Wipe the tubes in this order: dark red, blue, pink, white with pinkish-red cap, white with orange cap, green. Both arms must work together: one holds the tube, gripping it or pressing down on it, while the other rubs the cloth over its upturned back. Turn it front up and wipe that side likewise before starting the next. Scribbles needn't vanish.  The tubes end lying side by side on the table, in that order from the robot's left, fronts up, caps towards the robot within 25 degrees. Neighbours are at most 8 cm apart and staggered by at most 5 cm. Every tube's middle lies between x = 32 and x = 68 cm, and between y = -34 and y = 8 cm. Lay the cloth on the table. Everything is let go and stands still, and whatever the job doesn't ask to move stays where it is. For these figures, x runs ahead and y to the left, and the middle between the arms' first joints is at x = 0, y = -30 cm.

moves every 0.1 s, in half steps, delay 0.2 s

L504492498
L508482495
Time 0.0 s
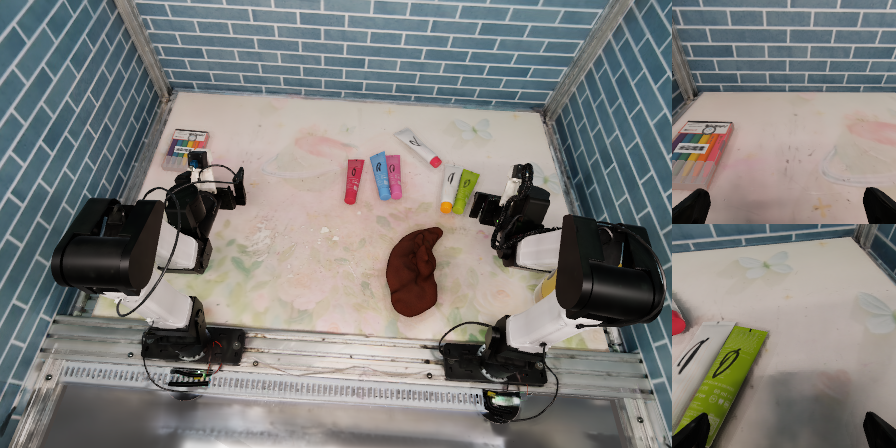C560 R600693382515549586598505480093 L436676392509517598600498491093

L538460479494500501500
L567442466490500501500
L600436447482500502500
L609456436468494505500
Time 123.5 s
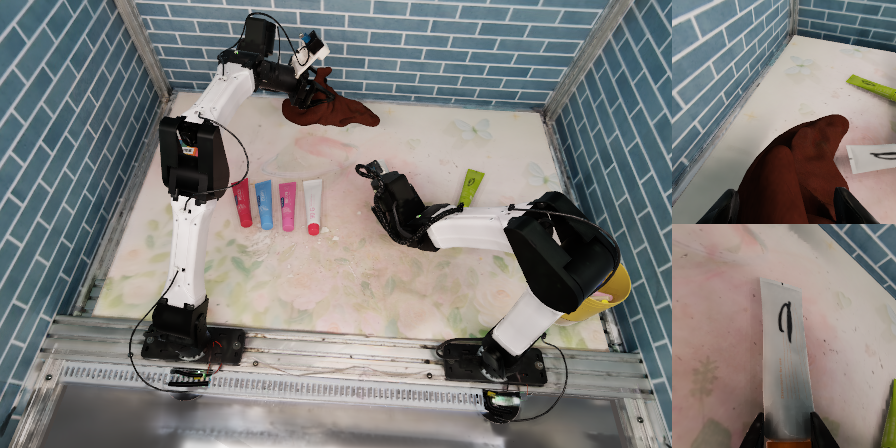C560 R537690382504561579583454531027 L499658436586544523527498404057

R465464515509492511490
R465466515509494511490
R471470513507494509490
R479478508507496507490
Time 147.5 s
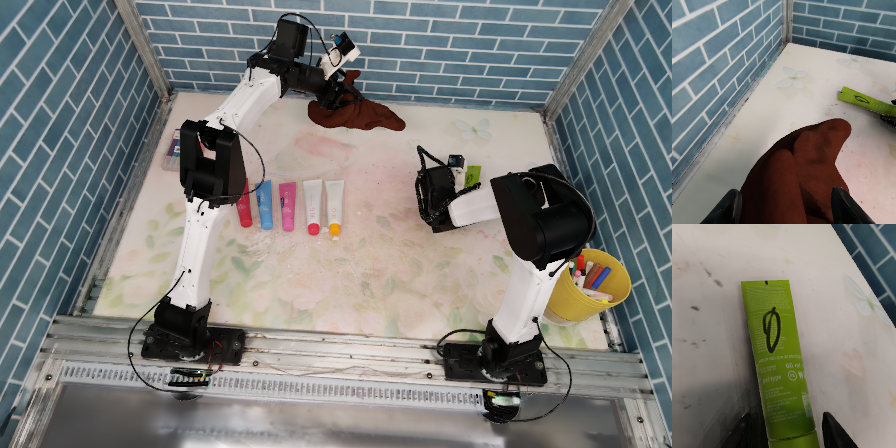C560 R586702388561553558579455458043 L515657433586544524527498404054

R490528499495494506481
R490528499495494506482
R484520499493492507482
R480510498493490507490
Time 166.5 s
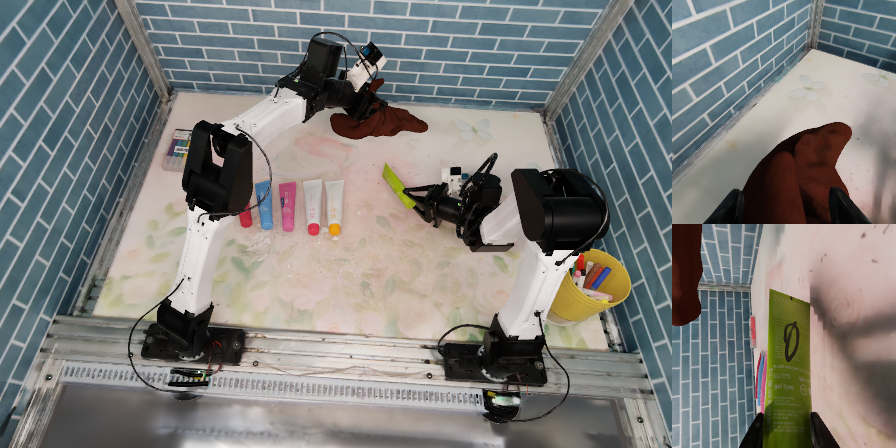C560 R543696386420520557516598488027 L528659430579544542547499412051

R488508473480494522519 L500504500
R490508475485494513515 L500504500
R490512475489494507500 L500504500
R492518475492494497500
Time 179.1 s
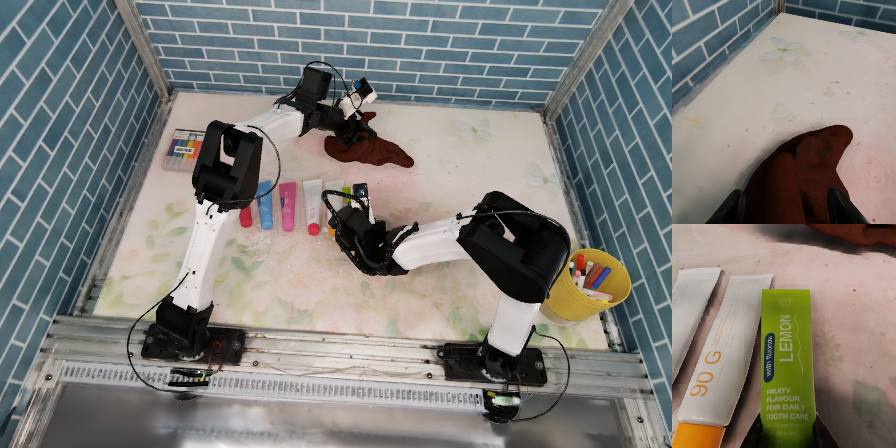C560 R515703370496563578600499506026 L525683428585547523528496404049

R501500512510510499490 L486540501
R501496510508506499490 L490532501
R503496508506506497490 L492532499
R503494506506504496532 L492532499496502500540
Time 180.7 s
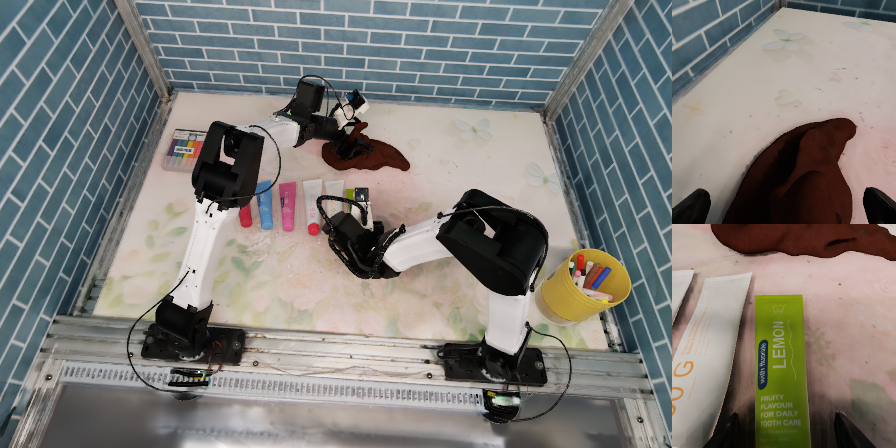C560 R516705371502560580600499499057 L522690429586544524528498404093

L502496498
L502494498
L502494498
L502494500
L502492500
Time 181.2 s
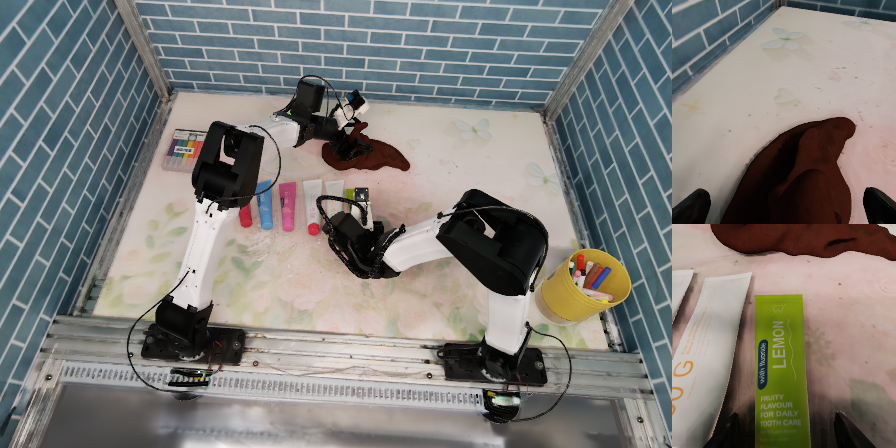C560 R516705371502560580600499499057 L522690428586545523528497404093

L502492500
L502492500
L502492500
L502492502
L500492502
L500492502
L500492502
L500494502
L500494502
L500494502
L502494500
L500494500
L500494502
L500494502
L500494500
R500488500 L500484500
R500476500 L500474502
R500446500 L494450499
R500418500 L486426497
R502394498 L469404493
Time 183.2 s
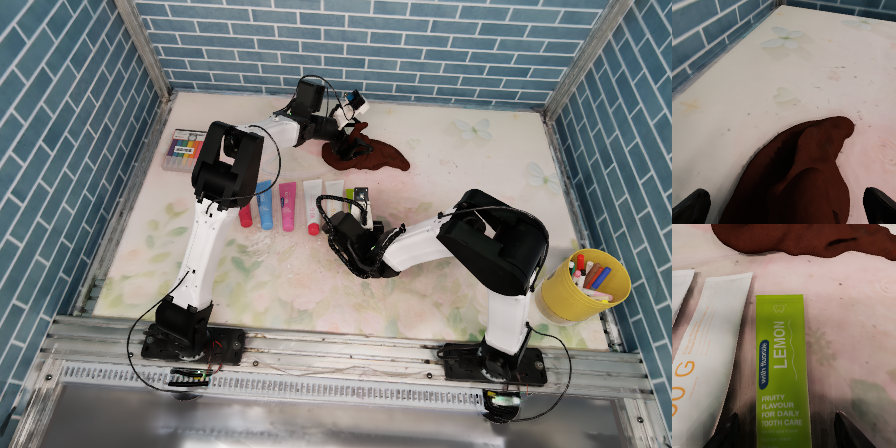C560 R516703371502560580600498499057 L522689428586545523528496404093

R505388494500496498500 L451392490
R516400477497484494500 L433400488
R521414464495470490500 L422414485
R526438452495454486500 L422448479
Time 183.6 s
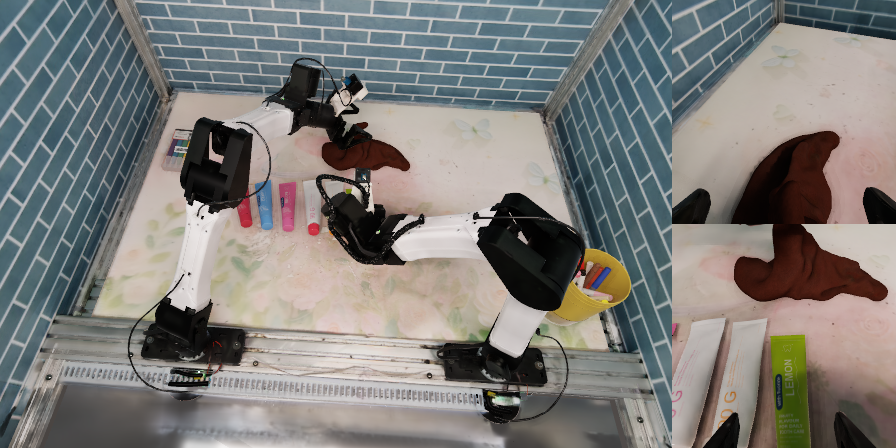C560 R514684372497557582600504500057 L518672427587543524527499404093

R529466443495444484500 L425480472492502505500
R527502441492442483500 L435512471488502505500
R520518450494444482500 L443526473488502503500
R509522465495458486500 L460528479490502503500
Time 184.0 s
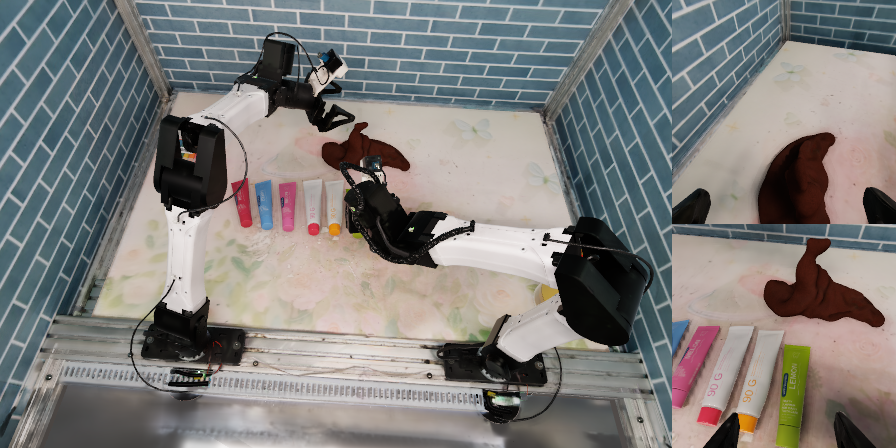C560 R517672365479557580597505522057 L506660425587542526528502404093

R500518476497470490500 L475520484492502503500
R497510488499482494500 L487512491
R501508492502488496500 L493510491
R506506496502492496500 L493508493
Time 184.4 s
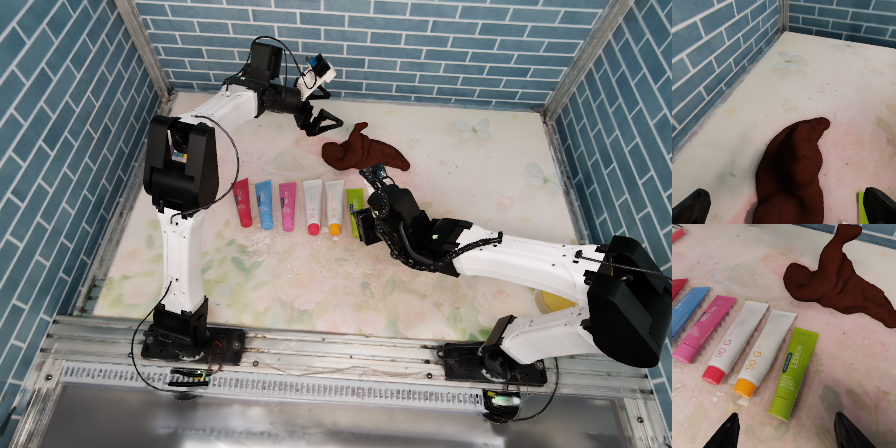C560 R518674361469560574593501537057 L502663424586544525528499404093

R508506497 L494508495
R506504499 L492506495
L494508495
L494506497
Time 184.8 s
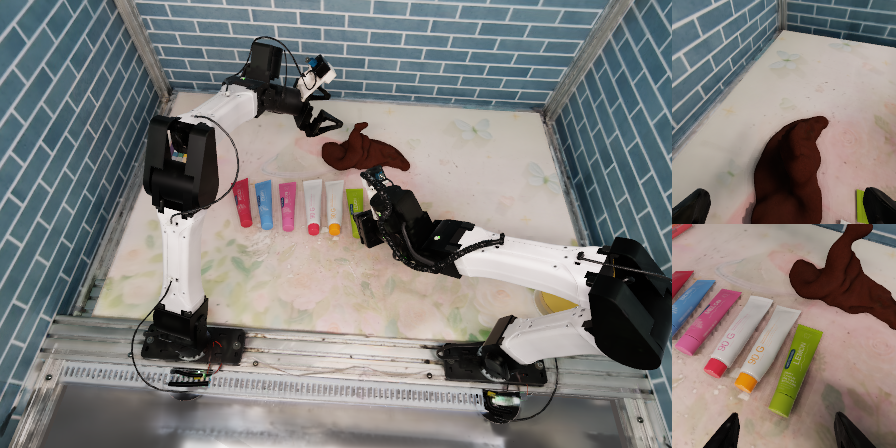C560 R519674361468560573591500540057 L502663423586544524527499404093

L496506498
hold
hold
hold
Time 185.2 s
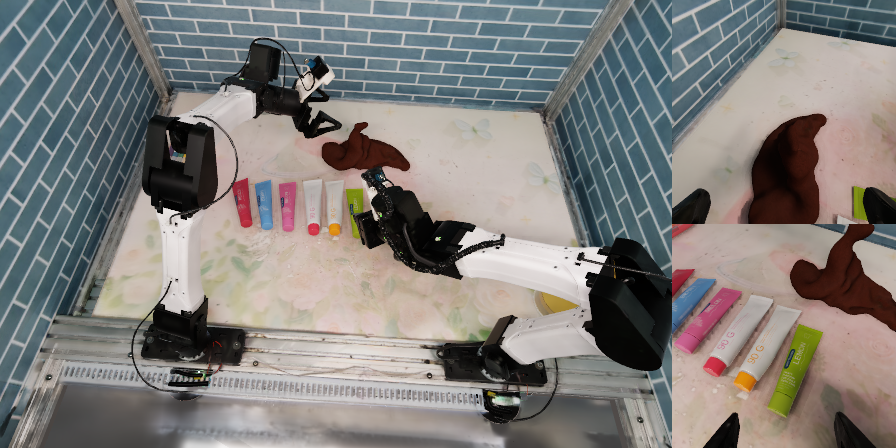C560 R519675361467560573591499541057 L501664423586545523527497404093

hold
hold
hold
hold
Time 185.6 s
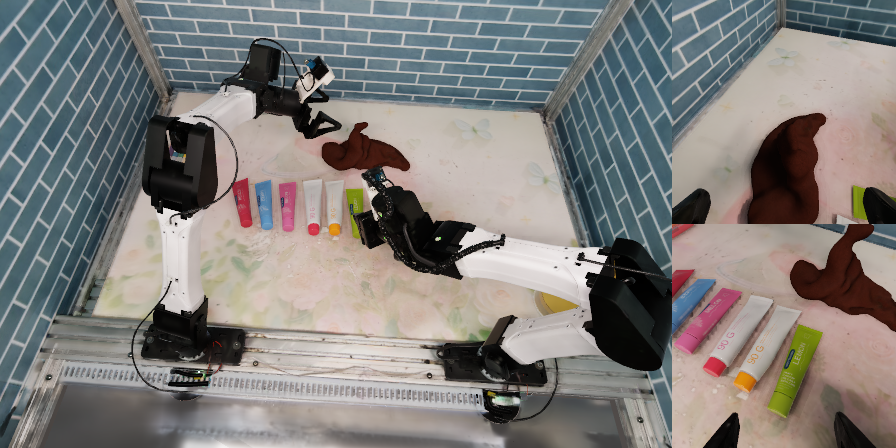C560 R519675361468560573591499541057 L501664423586545523527497404093

hold
hold
hold
hold
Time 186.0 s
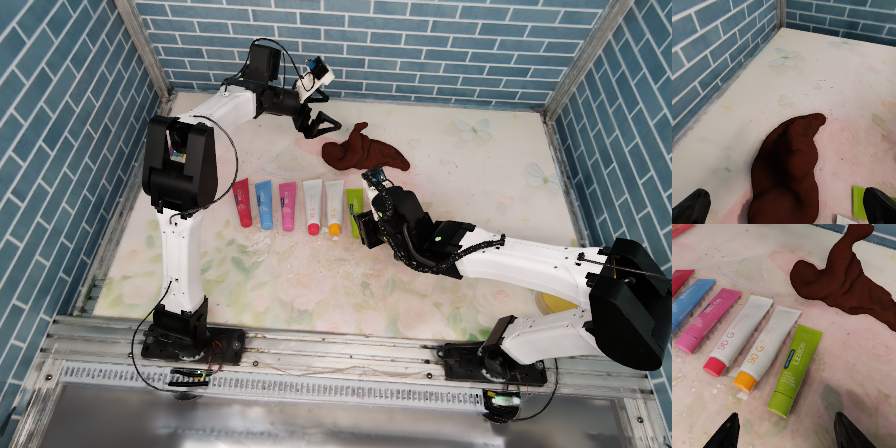C560 R519675361468560573591499541057 L501664423586545523527497404093

hold
hold
hold
hold
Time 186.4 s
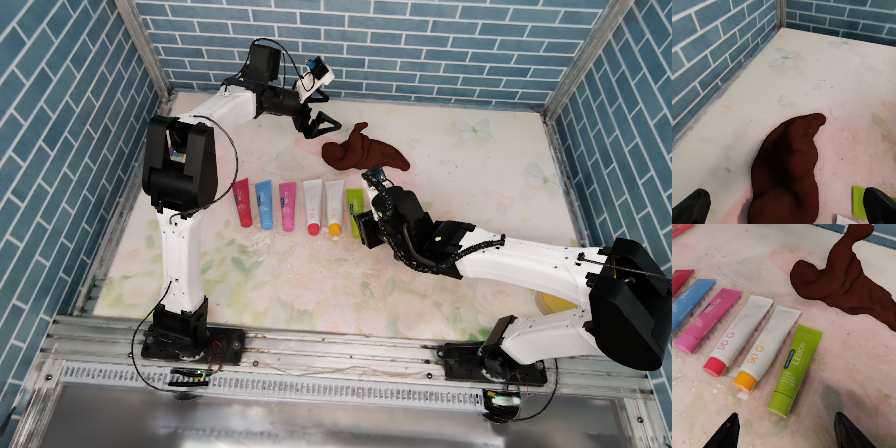C560 R519675361468560573591499541057 L501664423586545523527497404093

done
